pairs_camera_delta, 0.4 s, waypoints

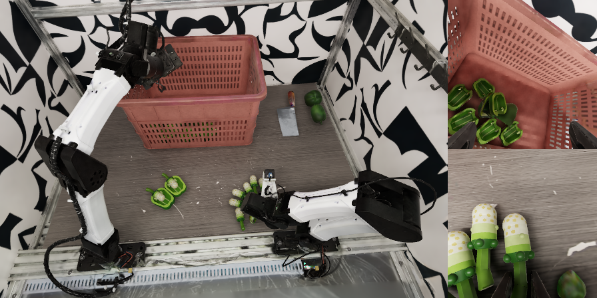R 148 167 885, 2 -16 99, 100 1 -2, 19. L -190 -258 785, 9 -29 95, 84 -49 -23, 92. Camera 841, -2 -57 -82

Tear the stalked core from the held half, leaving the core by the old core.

R: position x=+2 y=-5 z=-1 rotation rx=+1.7 ry=+0.8 rz=+0.0 grip=+9 | L: position x=+0 y=+2 z=+0 rotation rx=-0.7 ry=+0.5 rz=-0.1 grip=+1
